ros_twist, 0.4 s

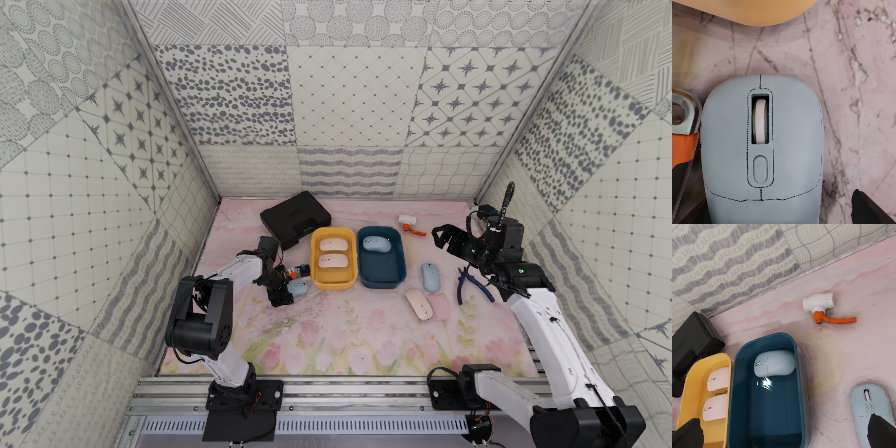R 340 -257 273, 81 22 -55, -8 -88 -47, 93. L 293 221 26, 9 -29 -95, -95 -32 0, 77. Camera -109 63 883, 63 -1 -78, 0 -100 1

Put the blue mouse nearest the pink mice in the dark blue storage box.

right_twist: {linear: {x: 0.000, y: 0.000, z: 0.000}, angular: {x: 0.00, y: 0.00, z: 0.00}}
right_gripper: {position: 0.093}
left_twist: {linear: {x: -0.002, y: 0.000, z: -0.001}, angular: {x: 0.00, y: 0.00, z: 0.00}}
left_gripper: {position: 0.053}
